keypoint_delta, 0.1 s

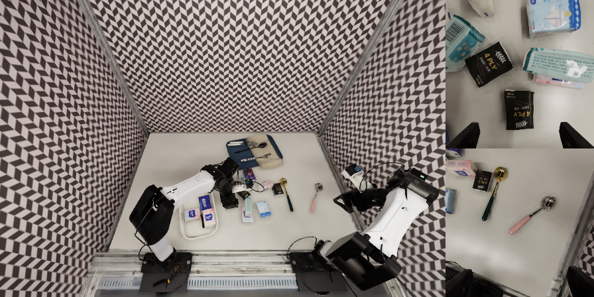R 463 652 298, -20 88 44, 92 2 38, 89. L 43 791 360, 38 92 5, 15 -1 -99, 75. Camera 885, -1 77 63, 100 1 0

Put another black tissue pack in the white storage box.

R500500500500500500500500500 L501516500500501506502500497
